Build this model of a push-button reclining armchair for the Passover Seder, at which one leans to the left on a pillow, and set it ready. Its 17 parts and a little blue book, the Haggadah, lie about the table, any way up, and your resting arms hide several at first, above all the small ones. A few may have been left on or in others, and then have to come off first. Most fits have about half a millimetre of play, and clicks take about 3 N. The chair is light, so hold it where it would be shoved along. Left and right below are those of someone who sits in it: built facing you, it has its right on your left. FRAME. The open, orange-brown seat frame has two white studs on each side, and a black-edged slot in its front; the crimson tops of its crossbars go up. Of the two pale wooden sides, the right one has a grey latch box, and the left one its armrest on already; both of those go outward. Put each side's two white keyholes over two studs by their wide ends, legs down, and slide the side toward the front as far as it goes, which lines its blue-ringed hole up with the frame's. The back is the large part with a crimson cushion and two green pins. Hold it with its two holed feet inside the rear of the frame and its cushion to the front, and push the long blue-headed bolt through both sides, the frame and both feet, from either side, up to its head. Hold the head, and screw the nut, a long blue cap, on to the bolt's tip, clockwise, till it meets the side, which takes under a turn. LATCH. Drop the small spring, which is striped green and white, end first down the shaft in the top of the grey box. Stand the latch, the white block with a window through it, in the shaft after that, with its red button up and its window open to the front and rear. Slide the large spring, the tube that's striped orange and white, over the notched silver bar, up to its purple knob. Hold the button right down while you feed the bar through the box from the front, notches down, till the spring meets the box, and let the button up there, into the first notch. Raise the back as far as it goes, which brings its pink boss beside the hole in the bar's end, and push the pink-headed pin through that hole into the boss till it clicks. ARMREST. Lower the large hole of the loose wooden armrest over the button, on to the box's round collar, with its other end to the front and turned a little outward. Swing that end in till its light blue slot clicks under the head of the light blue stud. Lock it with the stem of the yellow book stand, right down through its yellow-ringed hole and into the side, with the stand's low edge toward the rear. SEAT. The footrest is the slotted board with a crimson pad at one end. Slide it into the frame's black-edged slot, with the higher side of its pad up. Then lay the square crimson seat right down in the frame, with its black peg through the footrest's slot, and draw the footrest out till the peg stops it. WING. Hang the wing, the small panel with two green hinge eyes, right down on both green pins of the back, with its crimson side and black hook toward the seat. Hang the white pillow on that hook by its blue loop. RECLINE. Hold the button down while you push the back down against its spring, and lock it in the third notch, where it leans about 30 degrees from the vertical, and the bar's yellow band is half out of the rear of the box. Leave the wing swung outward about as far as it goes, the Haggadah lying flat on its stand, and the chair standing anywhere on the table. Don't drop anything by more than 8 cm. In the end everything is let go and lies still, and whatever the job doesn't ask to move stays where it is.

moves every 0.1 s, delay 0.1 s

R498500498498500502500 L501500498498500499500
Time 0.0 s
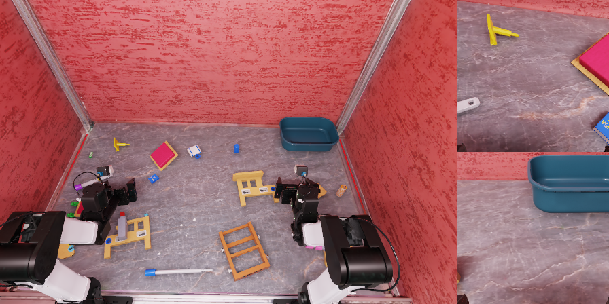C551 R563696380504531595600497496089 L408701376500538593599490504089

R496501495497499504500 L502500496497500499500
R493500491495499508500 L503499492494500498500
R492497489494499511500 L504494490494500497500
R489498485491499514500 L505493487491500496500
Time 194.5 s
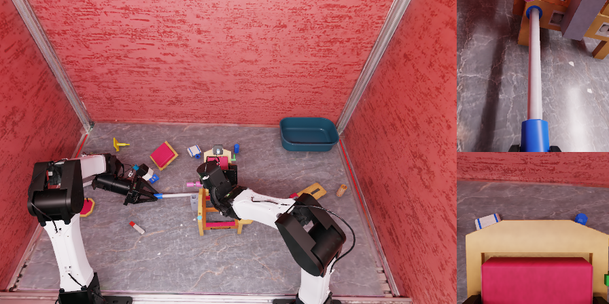C551 R496685385495542590600498507070 L442706364589545490503473404017

R498501499 L507494493501494501490
R498501499 L507497495502494499490
R498501499 L507501500502498496490
R498501499 L507503504503501494490
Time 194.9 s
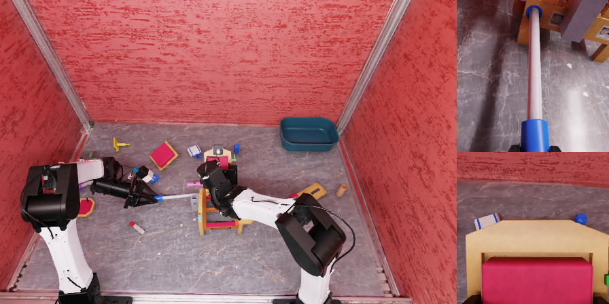C551 R496685386495542590600498507070 L442706362589545495508472404017

R497501499 L508501507503505496490
R497501499 L509499509502507497490
R497501498 L509497508502506499490
R498501499 L509494504502503501490
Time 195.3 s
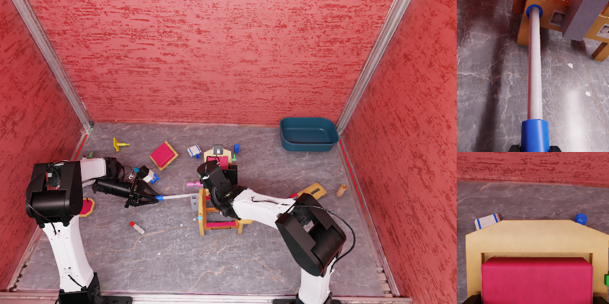C551 R496685386495542590600498507070 L443707363590544492505472404017

R498501499 L508492500501500502490
L507493499501498501490
L507493498502497500490
L507493499503497500490
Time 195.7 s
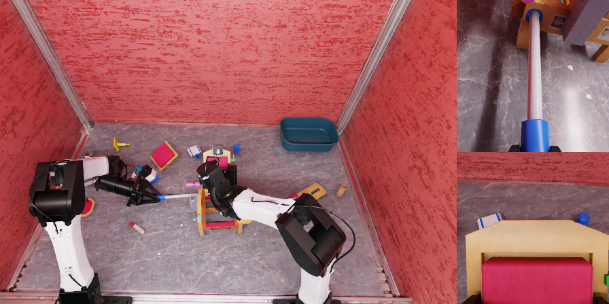C551 R495685385494543590600499507070 L444707363589544490503472404017

L506494500503498499490
L506493502
L505493502
L505493502
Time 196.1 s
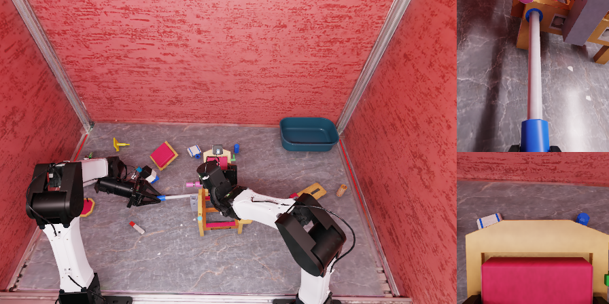C551 R495685385494543590600499507070 L445707363589545492505472404017

L505493502
L505493502
L504494502
L500494502
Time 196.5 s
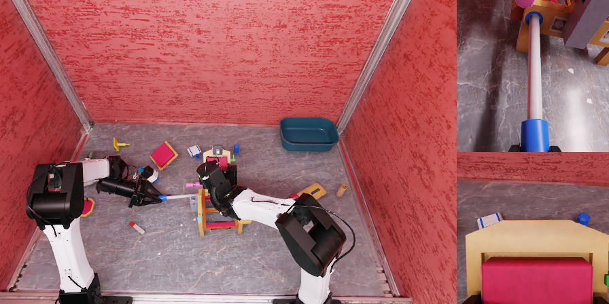C551 R495685385494543590600499508070 L446707363589545492505473404017

L498495501
R502501501 L498495502
R502501501 L499495501
R502500501 L499495501
R502501501 L499495501
R502501501 L500496501
R502500501 L500496501
R502500501 L500496501
R502501501 L500496501
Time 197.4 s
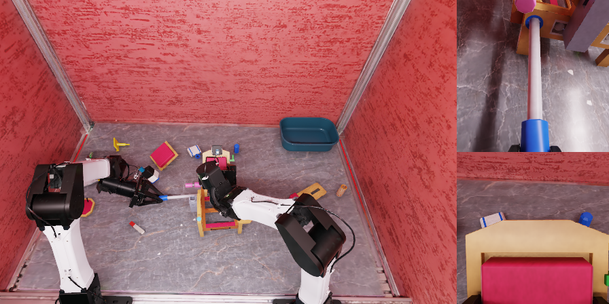C551 R495685385493543590600500508070 L446706363589546492505474404017

R502501501 L500496501
R502501501 L500497501
R502501501 L500497501
R502501501 L500497501
R502501501 L501497501
R502501501 L501497501
R502501500 L501498501
R502501500 L501498501
R502501500 L501498501
R502501500 L501498501
R502501500 L501498501
R502501500 L501498501
R502501500 L502499499500499501490
R502501500 L503499497500497503490
R502501500 L505500497500498502490
R502501500 L507502499500499500490
R502501500 L508505503499502500490
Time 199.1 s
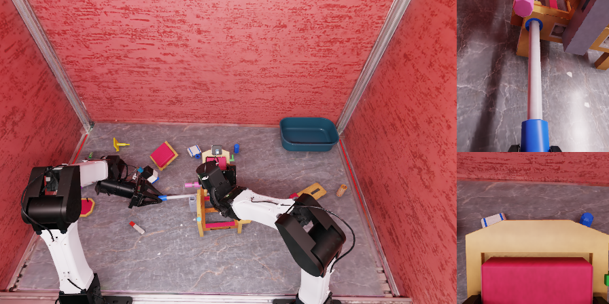C551 R494685385492542590600500508070 L446705362589546494507474404018

L509505504499504501490
L509503505499503503490
L510503504498503504490
R498502499 L510506500497501505490
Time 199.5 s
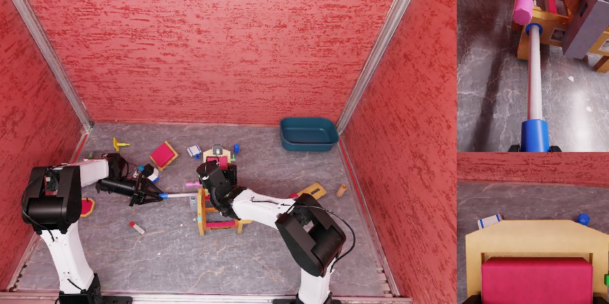C551 R495685385494542590600499507070 L447703363589546495507476403017

R498502499 L510507498497499505490
R498501499 L510508497499498504490
R498501499 L510509496499498502490
L510510499500500501490
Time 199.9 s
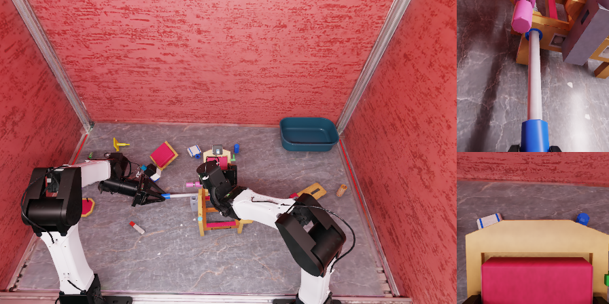C551 R495685385494542590600499507070 L449703362589546495509474404017

L510511502500502500490
L510511503500504501490
L510510504499505502490
L511509505499505504490
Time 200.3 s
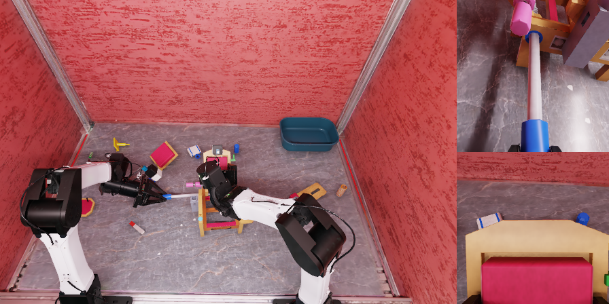C551 R495685385494543590600499507070 L450703362589545496509474404017

L511507504499504505490
L511508501499502506490
L511510499499499506490
L511510498499499504490
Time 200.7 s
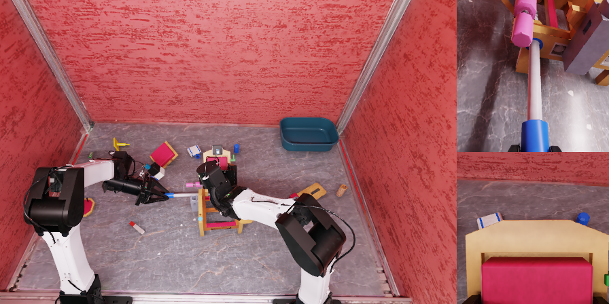C551 R495685385494543590600499507070 L452703363589545494507474404017

L510511497500498503490
L509512500500500502490
L510513501501502501490
L509512503501504503490
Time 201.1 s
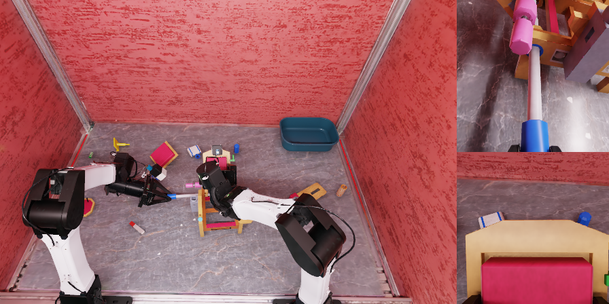C551 R495685385493543590600499508070 L454703363590544496509472404017

L510512504500505504490
L511510505500505505490
L512509504500505507490
L511510501500502506490
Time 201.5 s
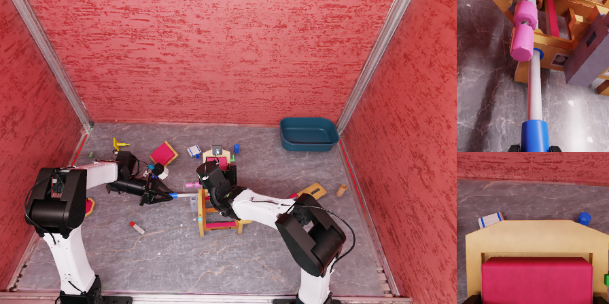C551 R495685385493543590600499508070 L456703363589544494507473404017

L511512500500500505490
L511512500500500504490
L510512500500501503490
L509511500501501504490
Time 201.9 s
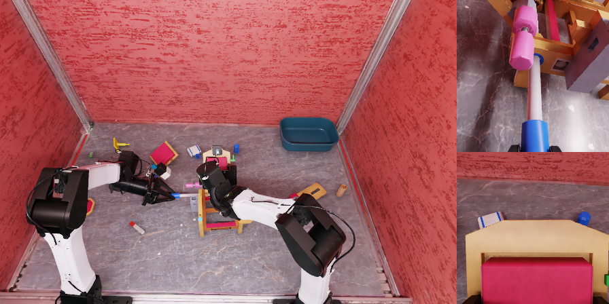C551 R495685385494543590600498508070 L458703363590544494507472404017

L508511500501502504490
L508510500501502504490
L508510500501502505490
L508510500501502505490
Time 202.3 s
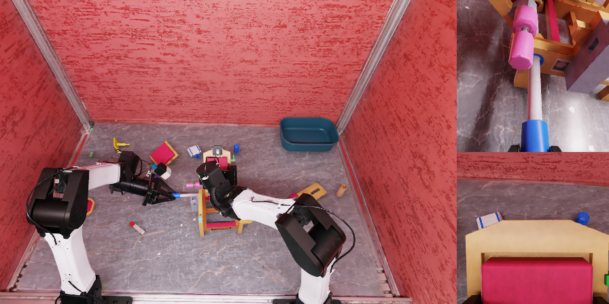C551 R495685385494543590600498507070 L458703363590544494508472404017

L508510500501502505490
L507510500501502505490
R497500499 L505510499500501505490
R496499498 L504510498499501504490
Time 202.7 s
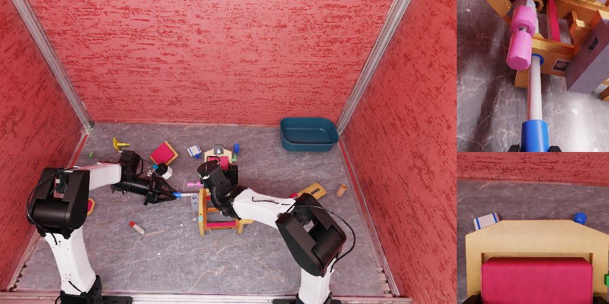C551 R496685386495543590600498506070 L459703364590544495507474404017

R496499498 L504510497498501504490
R495499498 L503510497498501504490
R495499498 L503510497498501504490
R495500498 L503509497498501504490
R495499498 L503509497498501504490
R495500498 L503510497498501504490
R495500498 L503509497498501504490
R495499498 L503509497498501504490
R497500499 L500508498498500502490
R499501501 L498507499499500501490
L497507499
R500502502499499500490 L495506500499500499490
R501503503 L494504501499500497490
R502503504 L492503502500500496490
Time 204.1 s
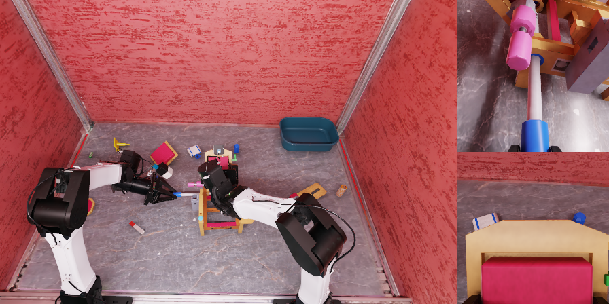C551 R497685386495543590600498506070 L459703364590544495507475404017

R504504505 L490502503500500494490
R505504505 L492501502500500494490
R507504505 L493501503499500495490
R509504505 L494500503499499496490
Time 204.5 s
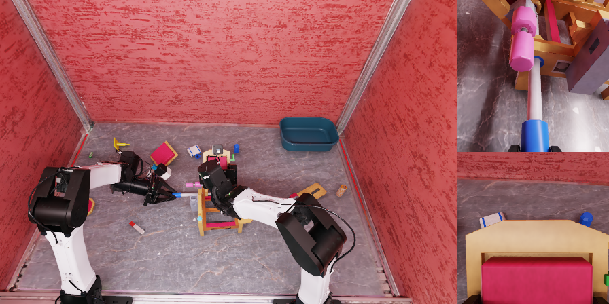C551 R495686386492543590600500509070 L458703364590542494506475403017

R509504505499502498490 L494500503499499496490
R509504505499502498490 L494500503499499496490
R509504505499502498490 L494500503499499496490
R510503505499503498490 L495500503499499497490
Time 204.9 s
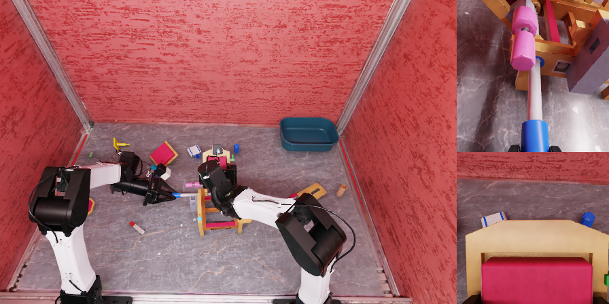C551 R495686386491543590600500510070 L458704364591541494505475403017

R508504504499502497490 L496499503
R508504503499502497490 L497498503
R507503503499502497490 L497498502
R507504502499502497490 L498499502
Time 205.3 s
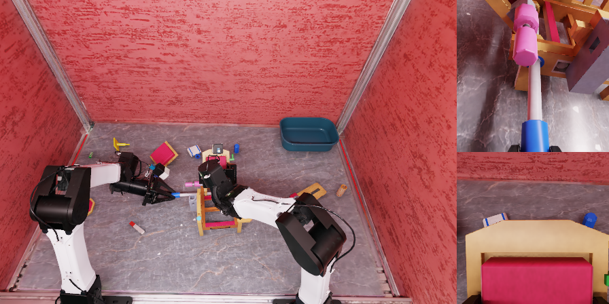C551 R494685386490543590599502510070 L457704365592540494505474404017

R507505500499502496490
R506505500499502496490
R506505499499501496490
R506505499499501496490
R506505499499501496490
R506505499499501497490
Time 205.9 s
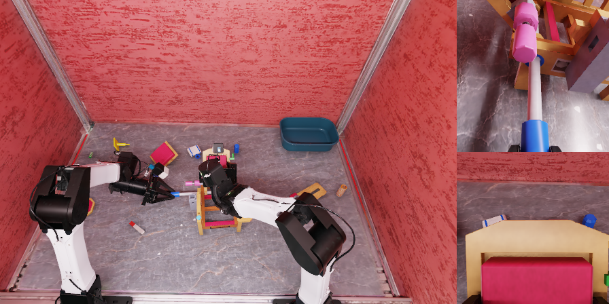C551 R495685387491543590600502510070 L457704365592539494505474403017

R505505499499501497490
R505504499499501497490
R504504499499501497490
R504504499
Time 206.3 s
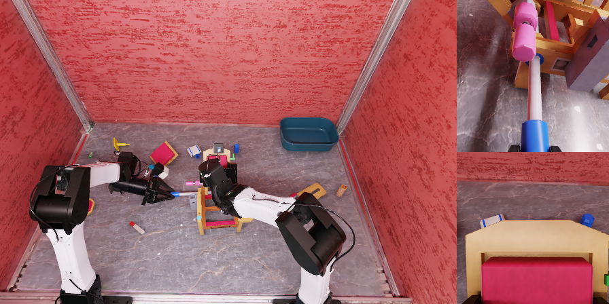C551 R495685387491543590600501509070 L457704365592539494505474403017

R503503499
R502503499
R501503499
R500502499
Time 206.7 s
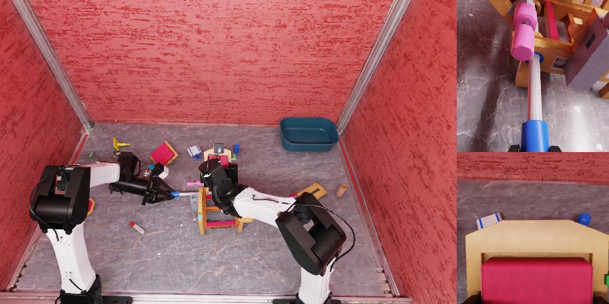C551 R496686387493544590600500508070 L457704365592539494505474404017

R500502499
R500502499
R500502499
R500502499
R500502499
R500502499
R500502499
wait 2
R499502500 L502502498
R499502501 L504505497500499499490
R498502500 L505506498500499498490
R498502500 L506506498501500497490
R497502500 L506505500501502499490
R497502501 L506504501502503500490
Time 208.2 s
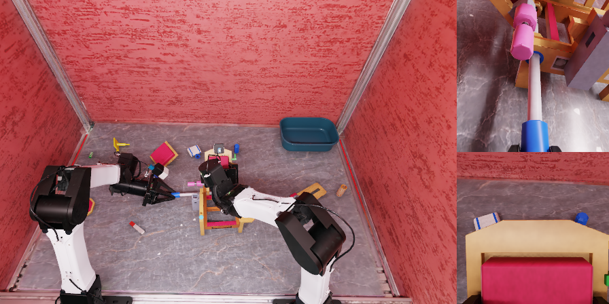C551 R496686387494544590600499507070 L457704365593537495506473404017

R497502501 L507503501501503502490
R496503501 L508502501502503503490
R496502501 L507501500502501504490
R495502501 L507502499502499504490
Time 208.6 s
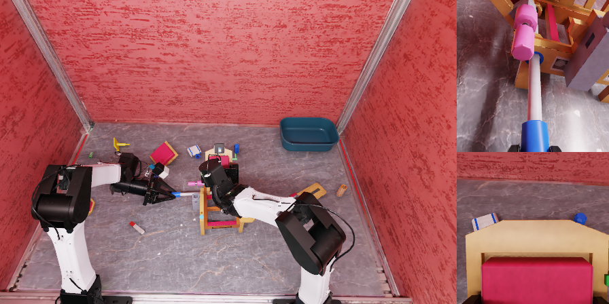C551 R497686387494544590600498507070 L458704365593537494505472404017

R495501501 L508502498503499503490
R494501500499497501490 L509503497504498502490
R493500499499497501490 L509503498504500501490
R493500498499497502490 L509504499504502501490
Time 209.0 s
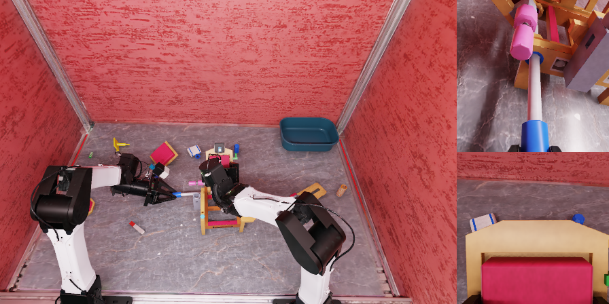C551 R497686387495544590600497507070 L458704365593535496507470405017

R493501497499498502490 L509503501504504502490
R492501496499498502490 L509503502504505503490
R492501496499498502490 L510502502504505504490
R492502496499497503490 L511502501504504505490
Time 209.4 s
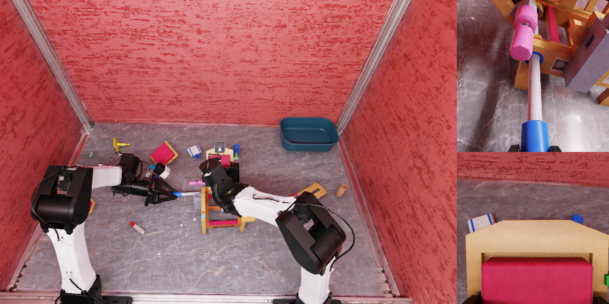C551 R498686387496544590600496506070 L459704366594535495507470405017

R492503497499497503490 L510502499504502506490
R492504497499497503490 L511502498504501506490
R492504498499497503490 L512503497504500504490
R492503499499497503490 L513503496505500503490
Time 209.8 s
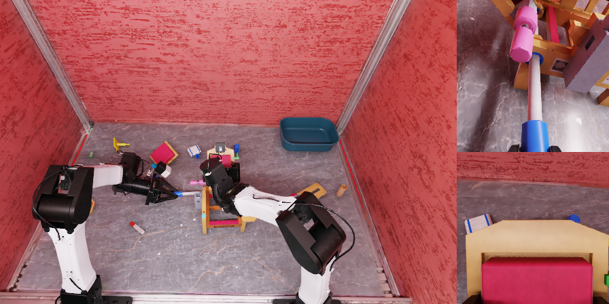C551 R499686388497544590600496505070 L460704366593535495507469405017

R491503499499497503490 L513504497505501502490
R491503499498497504490 L513504498505503501490
R491503498498497504490 L514504500505504502490
R491502498498497504490 L514504500504506503490
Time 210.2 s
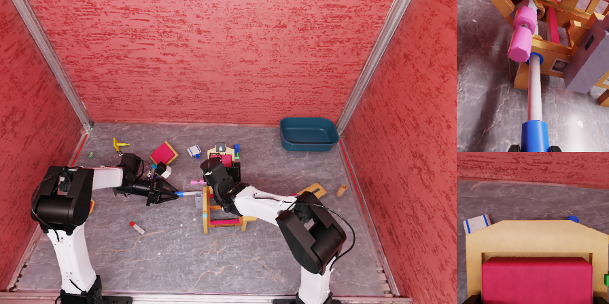C551 R499686388497543590600495506070 L460704366594535497508470405017

R490501497499497504490 L514503500504506504490
R489501496499497504490 L515502500504505506490
R488501495499497504490 L514503498504503505490
R488501495499497504490 L513504496504501505490
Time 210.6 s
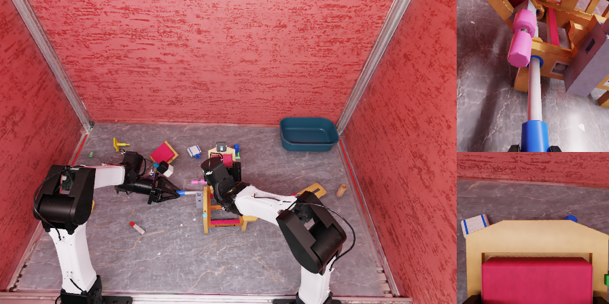C551 R500686388498544590600495505070 L461704367593536495506470405017

R488501495499497504490 L512505495503501503490
R488501495499497504490 L513504496503502503490
R488501495499497504490 L513504496503502503490
R488501495499497504490 L513504496503502503490
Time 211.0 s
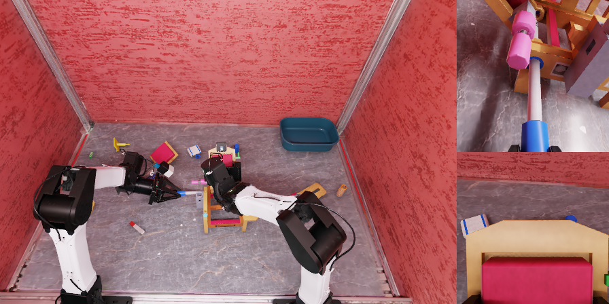C551 R500686388498544590600495505070 L462704367594535496506471404017

R488501495499497504490 L513503496503502503490
R488501495499497504490 L512503496503502504490
R488501495499497504490 L512503496503502504490
R488501495499497504490 L512503496503502504490
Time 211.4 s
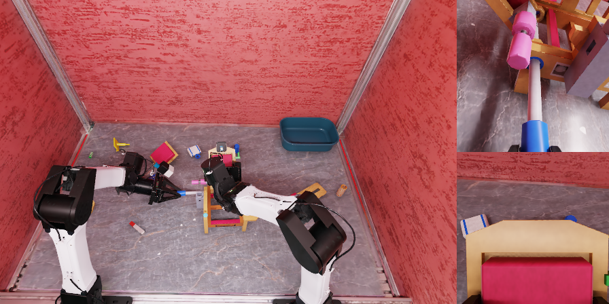C551 R500686388498544590600495505070 L462704367594535496507471405017

R488501495499497504490 L512503496503502504490
R489501495499497504490 L512503496503502504490
R489501495499497504490 L512503496503502504490
R489501495499497504490 L512503496503502504490
R489501495499497504490 L512503496504503504490
R488501495499497504490 L512504496504503504490
R489501495499497504490 L512503496504503504490
R491501497499497504490 L508503497504502504490
R493501498499497504490 L505503498504502503490
R494501498499497504490 L505503499504502503490
R496502499499497504490 L502503499504502502490
R498502500499498504490 L499502500504502502490
R499502501500498503490 L497502501504501501490
R502502502500498503490 L496502501503502501490
R502501502500498503490 L497503501503501500490
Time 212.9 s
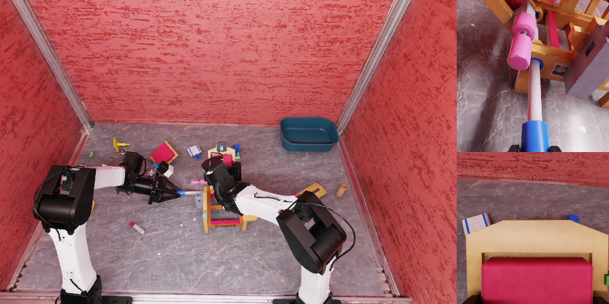C551 R499686388496544590600496506070 L462704367594535496506471404017

L498503501503501500490
L499503500503501500490
L499503500
L499503500
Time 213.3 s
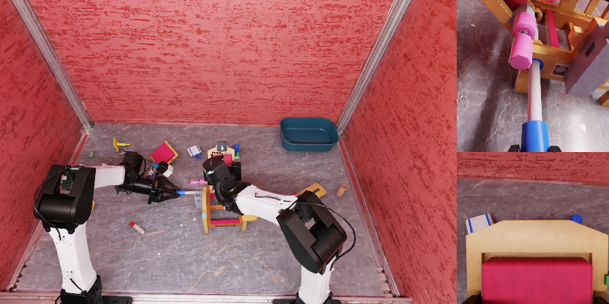C551 R499686389494545589600498507070 L461704367594535495506472404017

L499503500
L499503500
R502500499 L500502500
R502500499 L500502500
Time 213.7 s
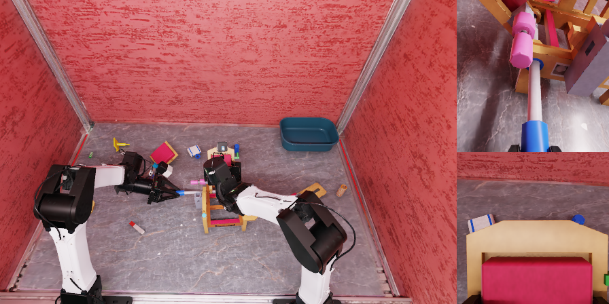C551 R499687389493544589600499508070 L461704367594534495505473404017

R502500499
hold
hold
hold
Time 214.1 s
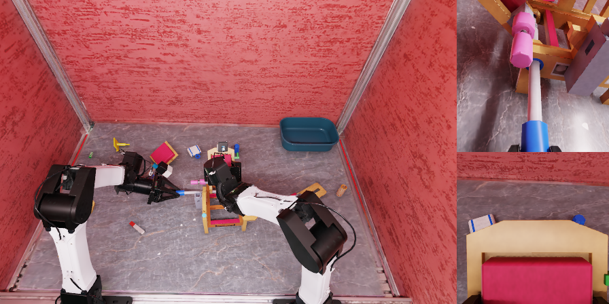C551 R499687389493544590600500508070 L461704367594534495504475403017

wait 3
L502502499499500501507
L505502499
L505502499
L506503498499500500500
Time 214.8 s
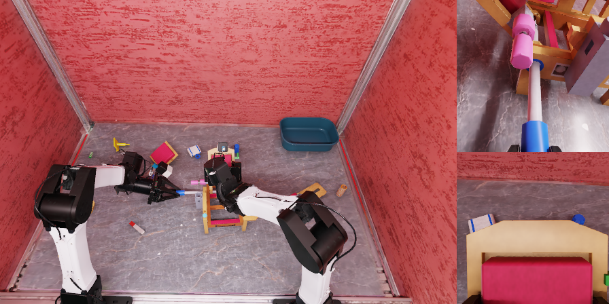C551 R499687389493544589600500508070 L461704367594533495504475403018

L506504498
R499498500 L506505498
R499498500 L505507498
R499498500 L506508498500499502500
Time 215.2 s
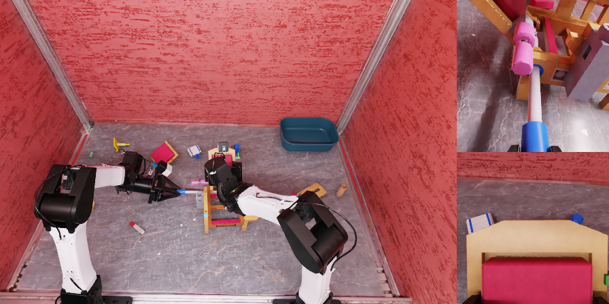C551 R500687389493544589600499508070 L462703368595531495504475403018

R499498500 L507508498
R499498500 L507508498
L507507498500500503500
L506507498500500504500
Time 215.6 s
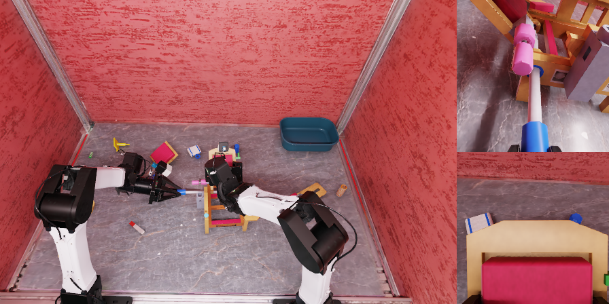C551 R500687389493545589600499508070 L462703367596529496504474404018

L506508498500500504500
L506508498500500504500
L506508498500500504500
L505508498500500504500
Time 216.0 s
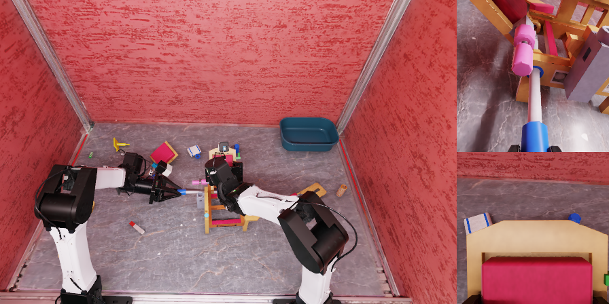C551 R500687389494545589600498508070 L463703368596528496504474404018

R498499501 L504507498500500505500
R497499501 L503507498500500505500
R497499500 L502507498500500505500
R496499500 L502506498500500504500
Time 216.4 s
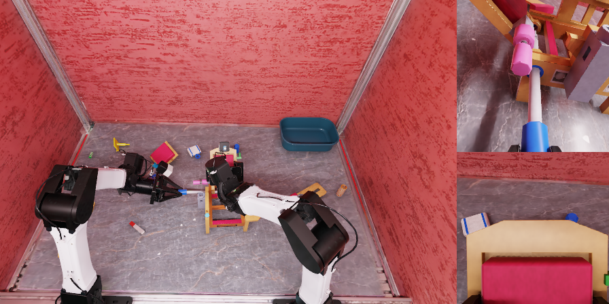C551 R501687389495545589600498507070 L463703368596528496504474403018

R496499500 L502506498499500504500
R496499500 L502506497499500504500
R497499501 L501506497499500504500
R497499501 L501506498499500504500
R497499501 L501506497499500504500
R497499501 L501506497499500504500
R497499501 L501506498499500504500
R497499501 L501506498499500504500
R497499501 L501505498499500504500
R497499500 L500505498499500503500
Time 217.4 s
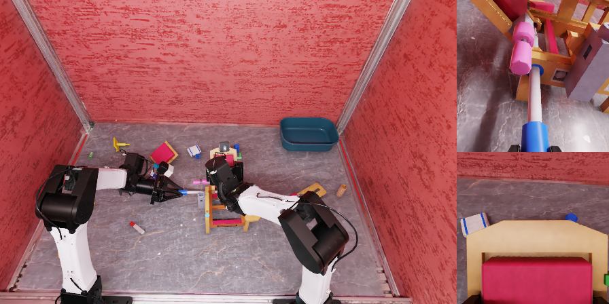C551 R501687389495545589600497507070 L464704367596529496504475403018

R497499501 L500504498499499503500
R498500500 L499504498
R498500500 L499503498
R498500500 L499503498
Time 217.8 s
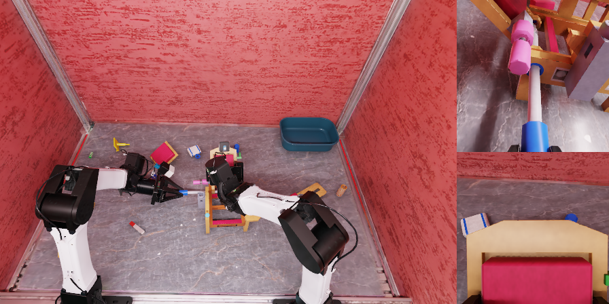C551 R501687389495545589600497507070 L464704367595530496504475403018

R498499500 L499503498
R498499500 L499503499
R498500500 L499503499
R498500500 L499503499
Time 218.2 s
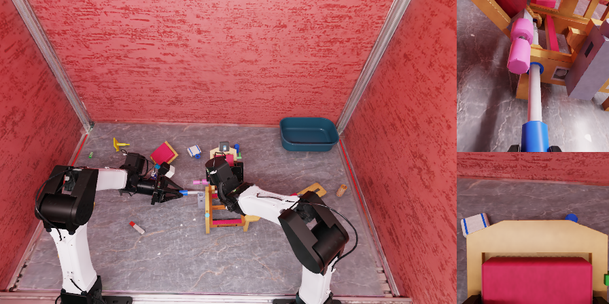C551 R501687389495545589600497507070 L464704367595531497505475403018

L499502499
L499502499
hold
hold
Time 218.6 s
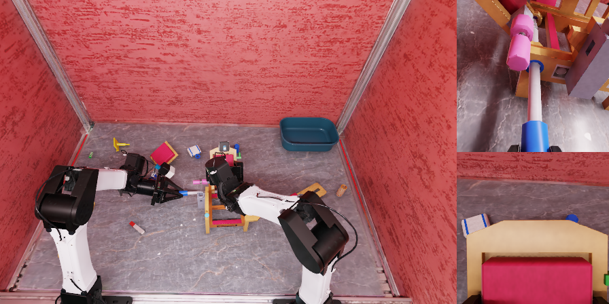C551 R501686389495544589600498507070 L464704367595532497505475403018

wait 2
R499500500 L500500500500499501500
R499500499 L501500499500498502500
R498500498 L501500500500499499500
R498501497 L502502501500500496500
